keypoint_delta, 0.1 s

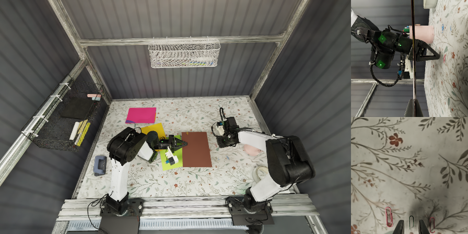R 259 796 413, -9 94 31, 97 1 25, 18. L 31 715 367, 100 1 1, -1 100 -2, 0. Camera 821, -2 79 62, 100 3 0

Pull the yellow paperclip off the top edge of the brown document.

R483430507512501501505501491 L500500500500496500500504500
